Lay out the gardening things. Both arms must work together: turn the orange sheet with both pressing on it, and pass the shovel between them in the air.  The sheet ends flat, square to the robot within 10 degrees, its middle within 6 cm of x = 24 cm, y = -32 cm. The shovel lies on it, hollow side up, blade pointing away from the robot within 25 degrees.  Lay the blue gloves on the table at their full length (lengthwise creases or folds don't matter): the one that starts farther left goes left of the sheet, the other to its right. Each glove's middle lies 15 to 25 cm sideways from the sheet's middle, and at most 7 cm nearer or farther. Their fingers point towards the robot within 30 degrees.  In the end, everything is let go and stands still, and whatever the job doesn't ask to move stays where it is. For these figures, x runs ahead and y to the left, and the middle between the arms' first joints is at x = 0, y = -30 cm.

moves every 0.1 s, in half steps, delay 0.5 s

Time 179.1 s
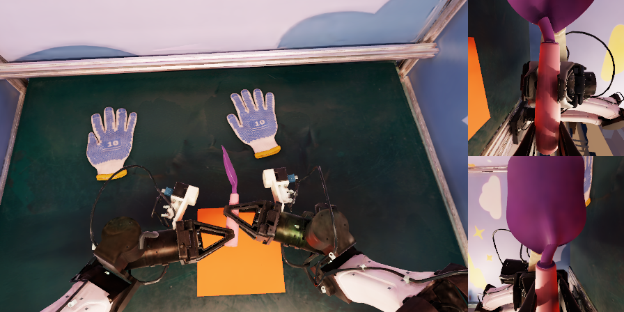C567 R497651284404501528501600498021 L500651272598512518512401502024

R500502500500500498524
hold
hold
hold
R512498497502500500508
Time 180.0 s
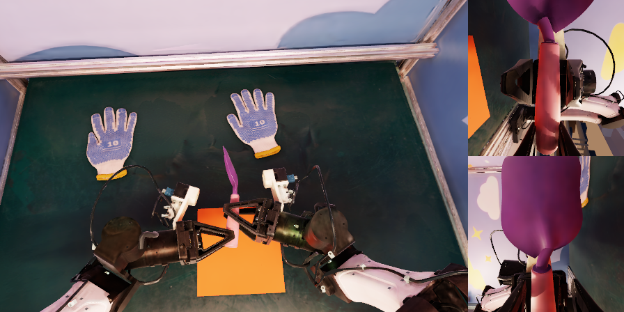C567 R497652284404503528502600497049 L500650271598512517511401502024

R569500487515490493500 L505516490500498528490
R548504497523482488500 L509524487501496540490
R534512502527478482500 L507536486499494550490
R517518511530474478505 L503552482496492556490
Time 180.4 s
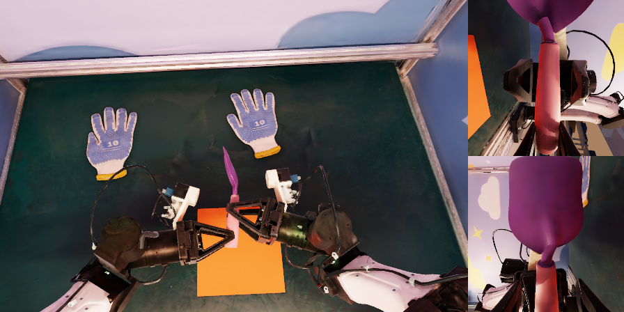C567 R500651284404503529502600498059 L500651271598513517512401503024

R513514519534474478505 L497564482494492562490
R512516523534474476505 L493568482494490564490
R515526521532474474500 L491564481494490564490
R517534521528474474500 L489558481496490564490
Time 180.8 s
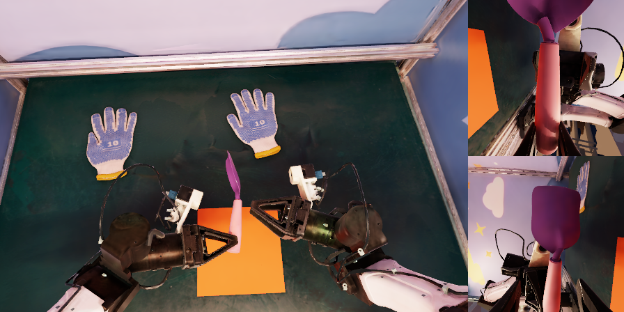C567 R510650285404503529505600506060 L502652269596524516524403502024

R517538519526474474500 L485558483498490564490
R517544519524476474500 L485560485498490564490
R519544517524476474500 L481568485496490566490
R519544515524476476505 L479570483493490568490
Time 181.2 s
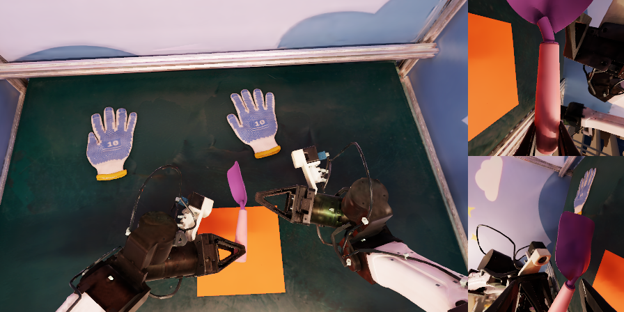C567 R513648291402507520513595528066 L505658265586549515549413504024

R521544515522474475505 L477566482495490568490
R521544513522474475500 L477560482495488568490
R521542511520474475500 L473558482496488566490
R524540508520474477500 L469558482495486568490
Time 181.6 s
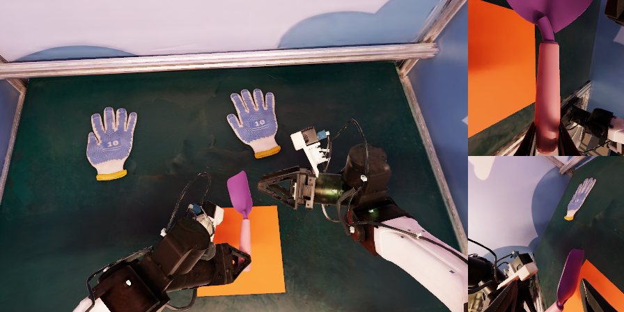C567 R514648298402516513521585548067 L507663261570569516570429505024

R524540508520476477500 L465558482497486568490
R525542510520478477500 L463558479497486568490
R525542512520480475500 L461556479497486568490
R525540512518482475500 L457558481498486560490
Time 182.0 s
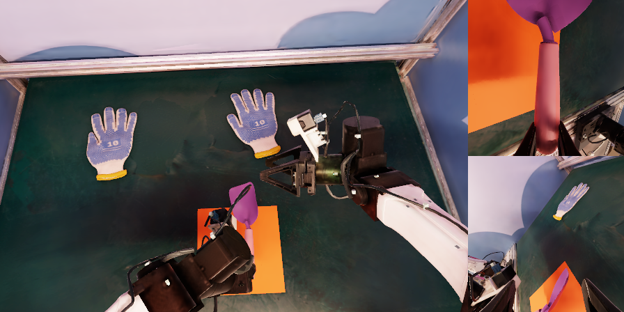C567 R516649305404526509525570566071 L509670258549586514587450505024

R523538510516484477500 L453556485499486550490
R522536503507486480500 L449548489501488542490
R520536499501488484500 L452540493502490532490
R518534497497492486500 L462532497502492524490
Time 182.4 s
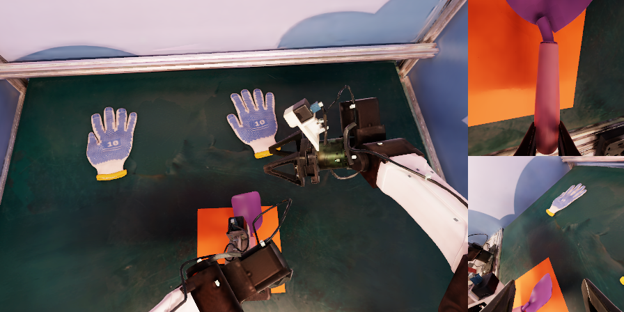C567 R519650311406535504523553581071 L512676254525596513596474506024

R516534495495494490500 L466530498503492520490
R514532495493496491500 L466532498503492520490
R514530497493496491500 L466534496503492520490
R514528499490498493500 L466536496503494518490
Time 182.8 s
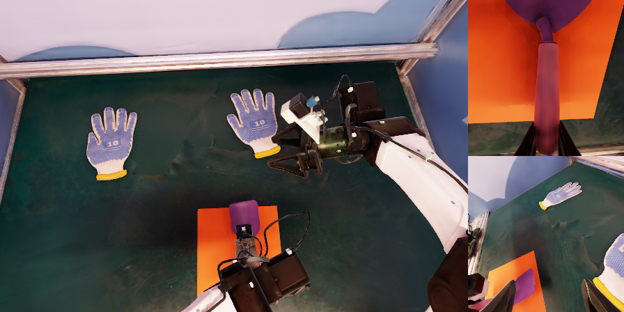C567 R520651315410544503521537591071 L511683252508599511599491508024

R514528501492498493500 L466538496503494518490
R512526497488498495500 L462534495503494518490
R511528493486500495500 L460534495503494520490
R509526491482502497500 L458530495501494520490
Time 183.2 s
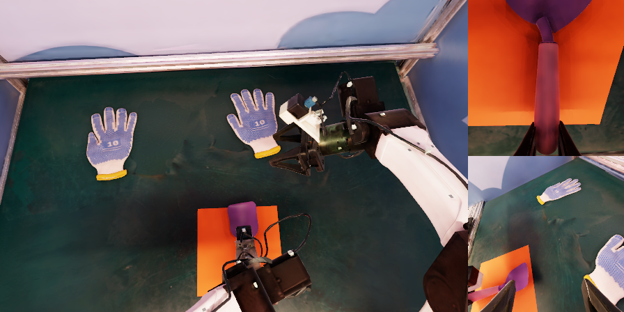C567 R521652317412548502518529594071 L510685252506599512599493509024

R509526489482502499500 L458528495501494520490
R509526489482502499500 L458526495501494520490
R509526489482502499500 L458526493501494520490
R507522490484502499500 L460524493501494520490
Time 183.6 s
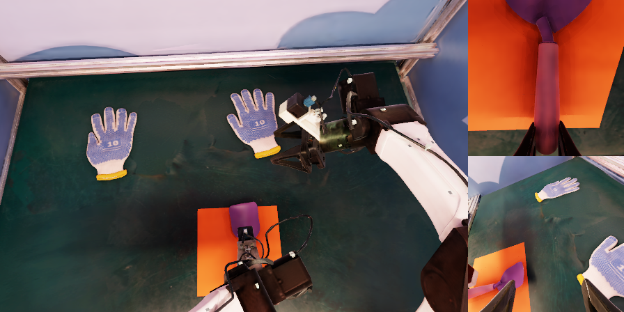C567 R522652318414550503517524595071 L511687252506599512599493509024

R505514492488502501500 L464522494499494516490
R500504494492500501500 L468518492497496514490
R498500496 L471516490493496512490
L473514490493496512490
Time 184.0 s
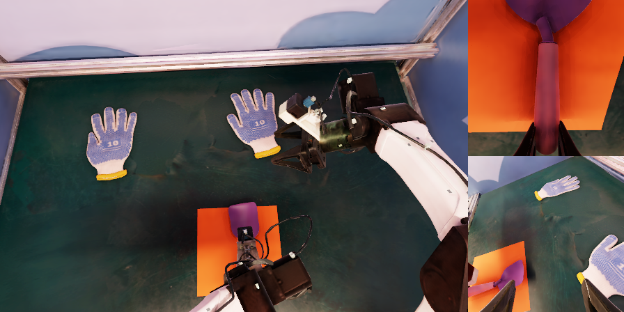C567 R523653318414551502517525595071 L511687252505599513599493510024

R498496500 L473512488491498511490
R498494502 L473512488491498511490
R498494502 L475512488493498512490
R498494502 L475512488491498511490
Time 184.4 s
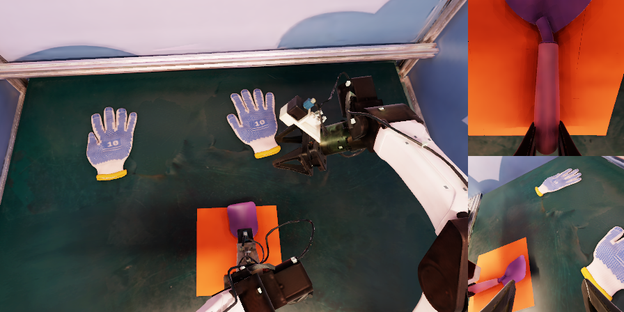C567 R524655317415552500518531593071 L511688252503599517599495510023

R498496500 L475512488491498511490
L475512488491498509490
L475512488491498509490
L475512488491498511490
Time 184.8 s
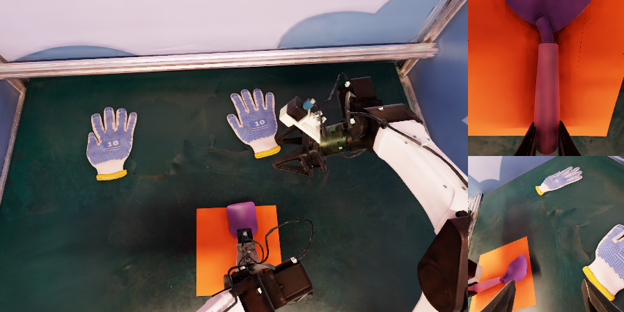C567 R524656317415552499518532593071 L510688252503599517599495510023

L475512488491498509490
L475512488491498509490
L475512488491498509521
L475512488491498509521
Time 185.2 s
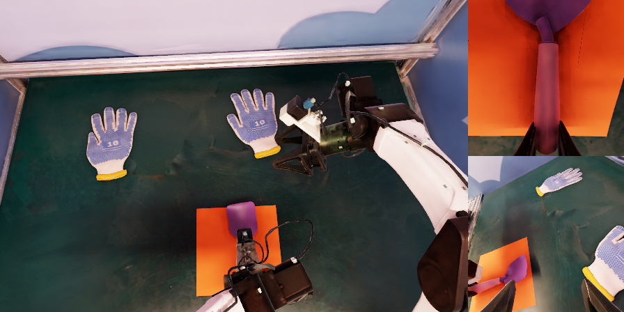C567 R523655317414552499518532593071 L510688252503599517599495510023

L477510490493498510518
L508492501
L512490501
L512490501
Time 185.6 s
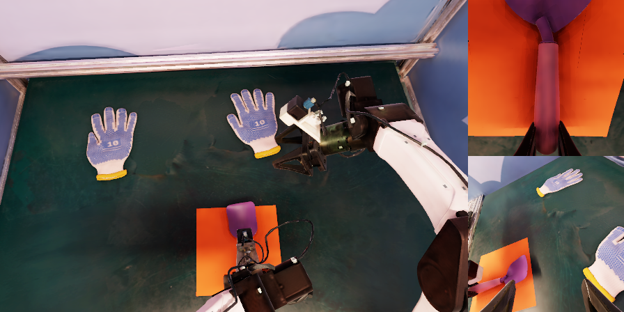C567 R523655317414551499518532593071 L510688252503599517599496510024

R500504502 L512482501
R500506504502500498500 L512474501
R497512512504500498500 L510452505
R497518518506498496500 L511432509502502494500
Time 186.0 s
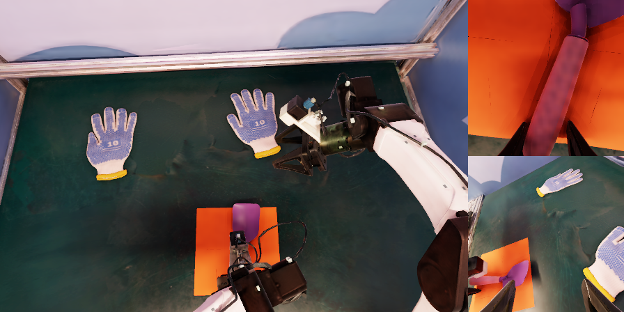C567 R523655317414551499518532593071 L506691251496599513599502513043

R496524524508498497500 L506412524505498490506
R496528528510496495500 L499398540507494486506
R496522524510496495500 L499406540509494485500
R496520524512496495500 L489418549511492487500
R499518522513496493500 L480430553511490487500
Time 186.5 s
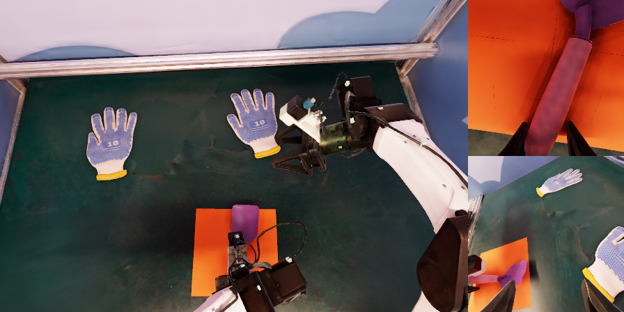C567 R523656317414551499518532593071 L503690250492599511599507513043

R498520524513496493500 L474436562513488489500
R498524524513496491500 L469438574515488487508
R500528524513496491500 L467444578517488487508
R501528522513496491500 L464448582519488489500
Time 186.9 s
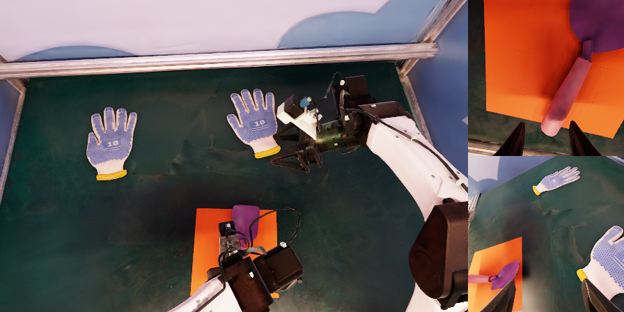C567 R523659320414551499517531594071 L499681254490599510598508518049

R500528524513496489500 L462456586521488489500
R500528524513496489500 L462460588523490492500
R498528524513496489500 L462462590523490492500
R499524518511498489500 L479462573523496490500
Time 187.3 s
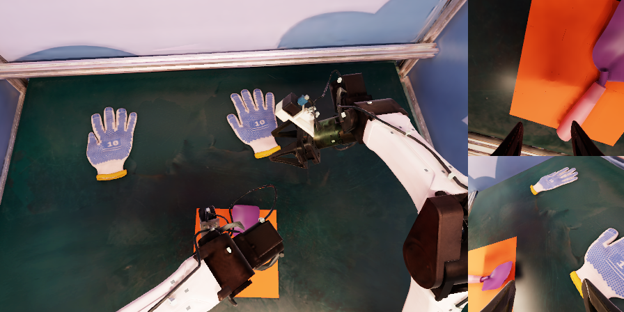C567 R522662323414551499516528595071 L491676261488599508596510527054

R499524518511498489500 L479462575525496492508
R499524520511496489500 L476462583525494492508
R497526522513496489500 L466462594527490492500
R497526516511496489500 L478464585527492492500
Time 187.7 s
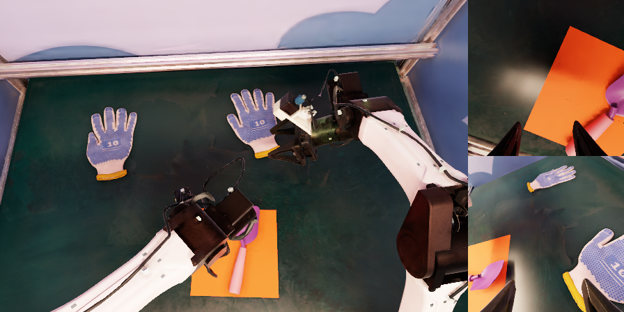C567 R522664326414552499514525596071 L481675270486599507592511537056

R497528512509496489500 L476470585526494494500
R497526516511496489500 L474474588524494496500
R495528520511496489500 L465474600524490496500
R497526516509496489500 L474478588524492496500
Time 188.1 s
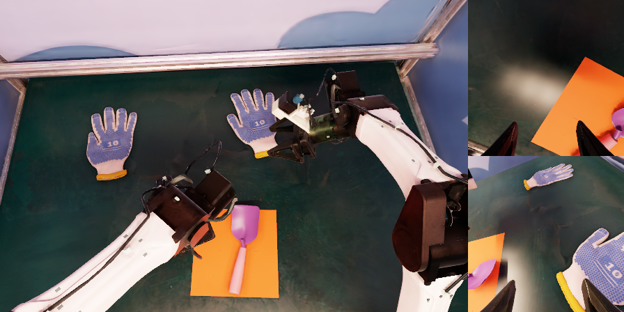C567 R522667329415553500514522596071 L473674277485599507589511543064

R497526516509496489500 L470482586524492498507
R497526516511496489500 L468482588522494499507
R495528518511496489500 L461480602524490500500
R495526512509496491500 L468480590524492500500
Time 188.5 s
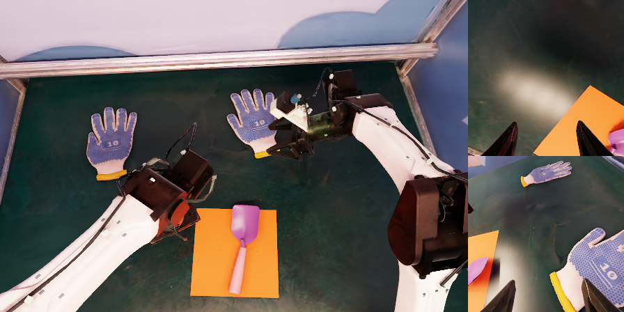C567 R522669331416554500513520597071 L465673284484598508586509550064

R495526516509496489500 L464480586524492502500
R495528516509496489500 L462478588524492502500
R497528520511496489500 L455478601524490502500
R497526512507496488500 L462478586522492501500
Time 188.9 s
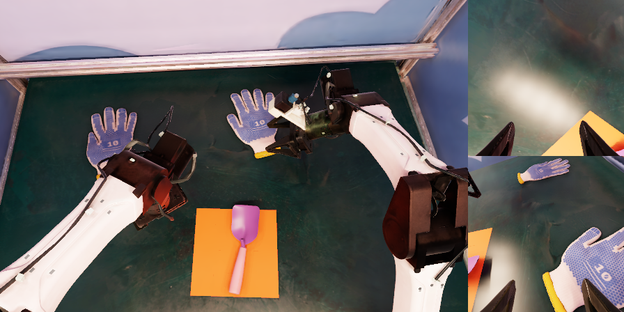C567 R522671334416555501512517598071 L458673292483598508582509557070

R497528512507496488500 L456478585522492503500
R497528514509496489500 L456478583520492505500
R495530516509496489500 L447478597522490505500
R495526510507496488500 L458480581520492505500
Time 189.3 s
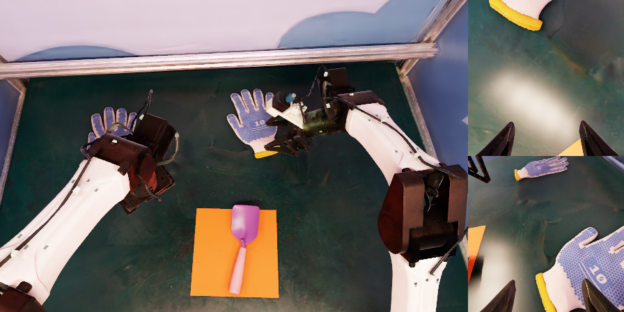C567 R521674336417555501511515598071 L450673301482598509577508563070

R495528512507496488500 L453484577520490505500
R497528514509496489500 L453486579518490507500
R497530518509496489500 L446488593520488507500
R497534516509496489500 L438502594522486507500
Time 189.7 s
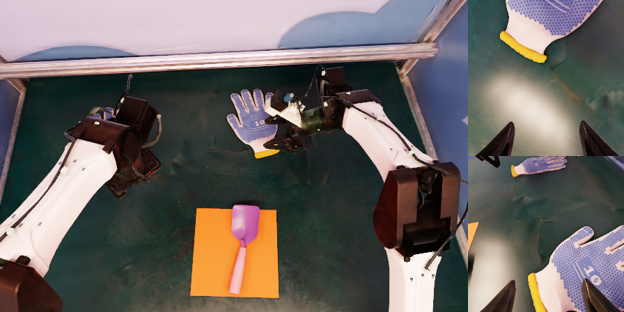C567 R521676338417556502510512599071 L442673310481598510572507569070

R497536518507496486500 L436514588520484507500
R497534516507496486500 L442518580520484507500
R497526510507496488500 L463504572520490507500
R498524504505496488500 L474502564522492507500
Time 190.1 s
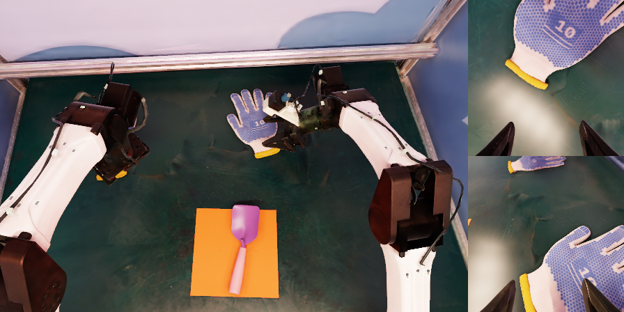C567 R520678341418557502509510599071 L435674318479597510566507574070

R498522504505498488500 L478498563522492507500
R495522508505498488500 L478500563524492508500
R498524506505498490500 L474502558522490507500
R498522506505498490500 L474500552522492507500
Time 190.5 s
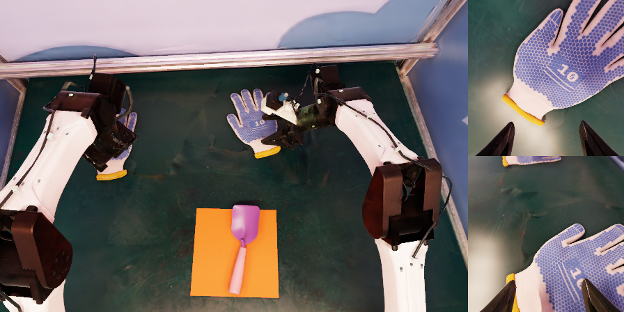C567 R520682344419558503508507599071 L425680326477597508559507580070

R498522502505498490500 L480492557524492508500
R498518504505498490500 L482488559524494506500
R498518506505498490500 L484488559524494506500
R498518506505498490500 L484490557524496506500
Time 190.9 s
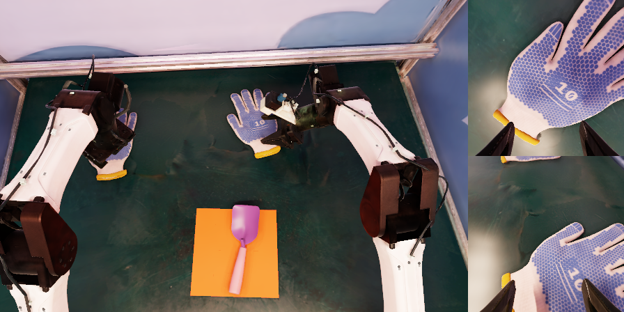C567 R520683345419559503507505600071 L422684329476597507556508582070

R498520504505498490500 L482492553522496507500
R498518500503498490500 L487488551522496507500
R498518500503498490500 L490482551522498507500
R498516500503498490500 L491478547522498505500
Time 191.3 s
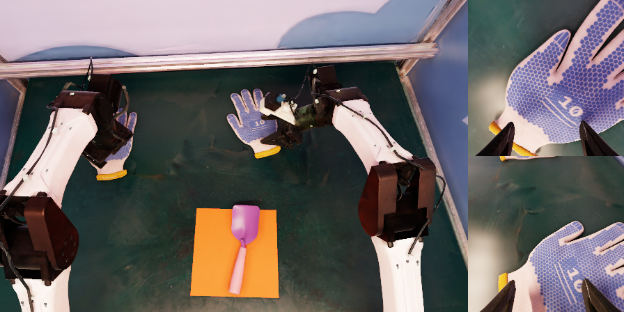C567 R520684346419559503507505600071 L420687331475597507554508584070

R498516498503498490500 L491476545522498505500
R498514498503498492500 L491478543522498505500
R500510498500500494500 L493478544522498505500
R502506500 L493480540520500505500
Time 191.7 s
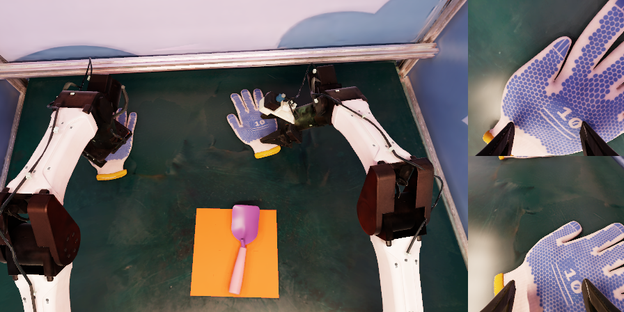C567 R519685346419559503507504600071 L419689332474596506552508585070

R504504500 L496482532516500505500
L499486522510500503500
L499490512506500500500
L502494504
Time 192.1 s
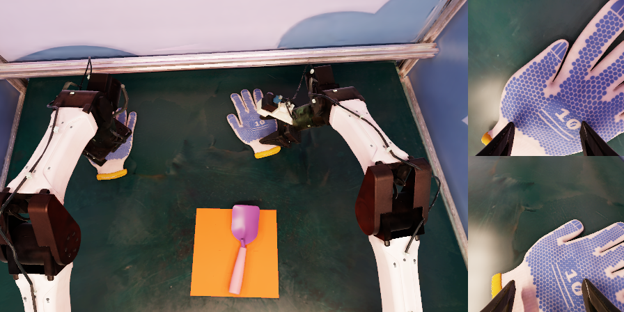C567 R519686346421561503506502600071 L418688333474596508552507585070

hold
L502502494
L502502494
L502502494
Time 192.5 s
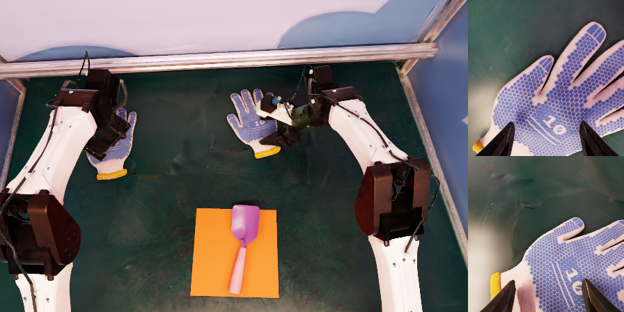C567 R519687346422562503506502600071 L417686337472595515551502586070

L502502494
L500502494
L502502494
L502502494
L500502494
L500502496
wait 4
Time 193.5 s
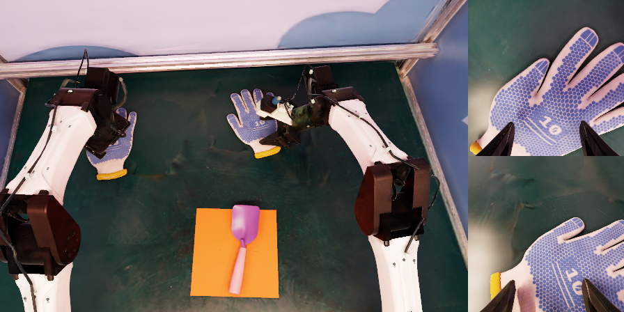C567 R519687346422562503506502600071 L417686338472595516551501586070

hold
R496508502 L500508500
R494516502 L500516502
R490530505500502504500 L498530502
R485540509 L497536508
R488536505500510504500 L500530504502510498500
R492530501498516500500 L504522498500518496500
R507528490495530492500 L509520487498534494500
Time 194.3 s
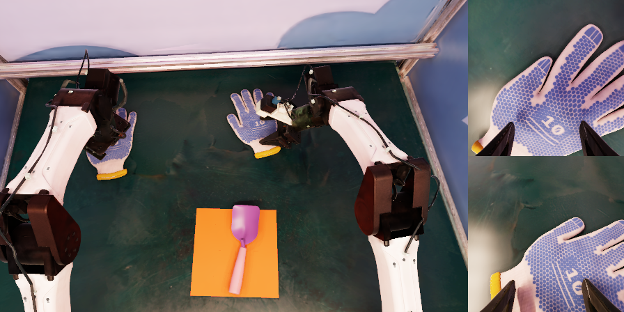C567 R519687346422562503506502600071 L417687337471595514551502586070

R519526487491544483500 L514518477493546489500
R527526484490554475500 L518520469489554487500
R533526490488560471500 L522518467487558485500
R538526495486564469500 L527518460485560487500
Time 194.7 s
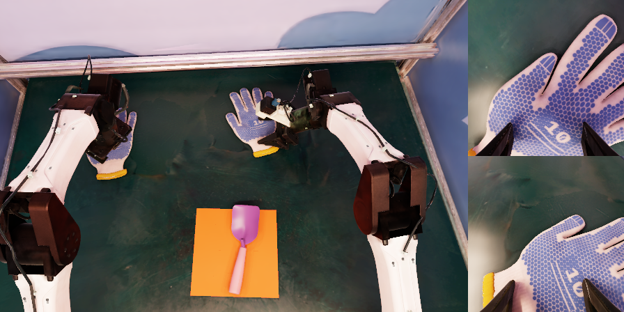C567 R518689347419559506507500600071 L417690336471595514552503585070

R544526497484566469500 L529518456485562487500
R548526495482568469500 L529518454483562487500
R553526492482570469500 L529518454483564487500
R555526488480570471500 L529518454485564487500
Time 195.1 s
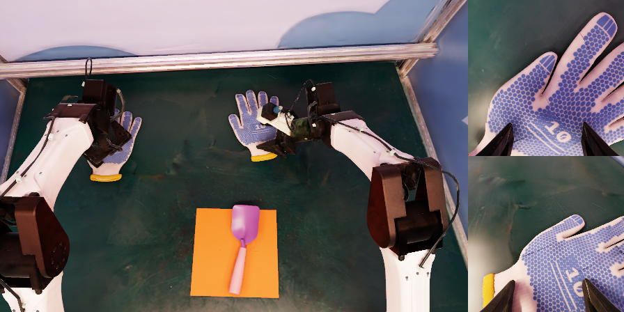C567 R519690344421559517522501598071 L418690333477595519567502574070

R557526486478572470500 L529518450485564487500
R557526484478570472500 L529516450485564489500
R559526480476570472500 L529516452487564489500
R560526476476570474500 L529516452487564489500
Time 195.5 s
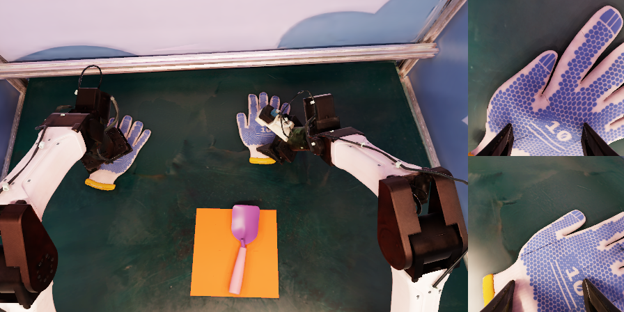C567 R521690342433567533545501589071 L420690328485597519584502554070

R560526472474572474500 L529516452487564489500
R560526466472572476500 L529516452489566491500
R563526462472572476500 L529514450489566491500
R563526460469570478500 L530514446487566491500
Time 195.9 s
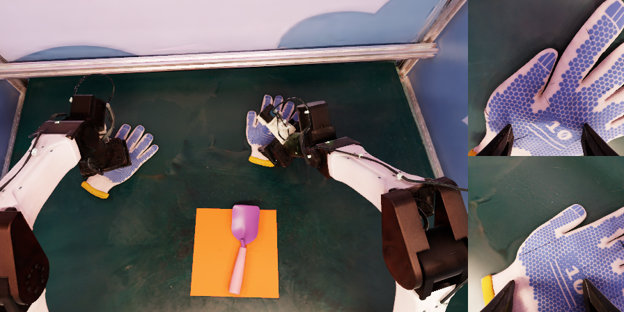C567 R524690340450574544566501575071 L423690323493598517596502528070

R561526458467570478500 L532514448487564491500
R561526456465568480500 L532514446487564491500
R561526452465568482500 L534514442487564491500
R557526454467566484500 L534512440487564491500
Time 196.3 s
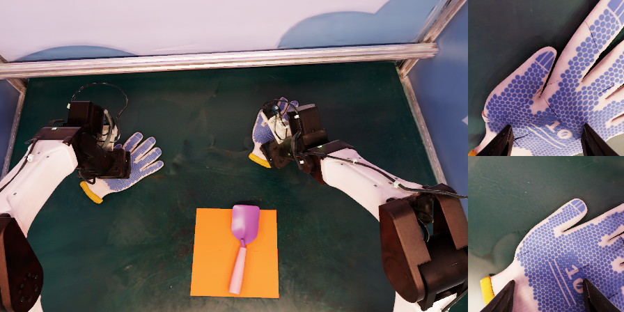C567 R527690339468580550584500554071 L425690318499599514600501499070

R551526455469566484500 L534512438486564493500
R547524457469564486500 L536512436486566493500
R545524455469562488500 L540512437484566493500
R545524451469562490500 L541512435484566493500
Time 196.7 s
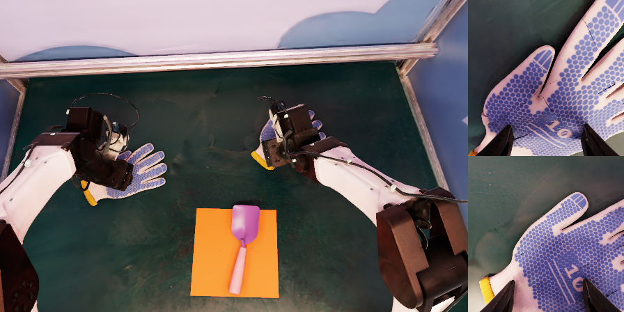C567 R531690337486587547596501528071 L427690313503599512596500471070

R546524449469562490500 L540512437484566493500
R544524445468562492500 L541512433486566493500
R542522445466560494500 L543512433486566493500
R544522443466560496500 L541512433486566493500
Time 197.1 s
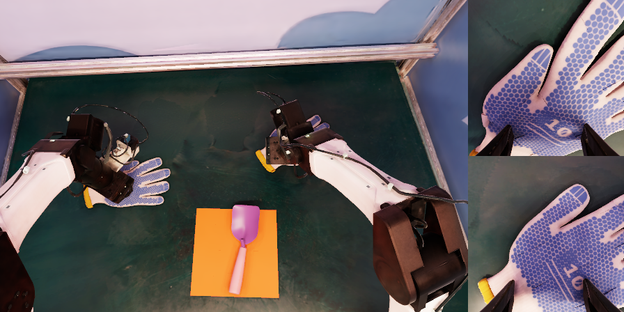C567 R535690333499592539600500500071 L428690308505600508584500446070

R540522441466560498500 L541512435486564495500
R542522439468560500500 L539512434486564495500
R540520437468560502500 L537512434486564495500
R538520436468558504500 L533512432488564497500
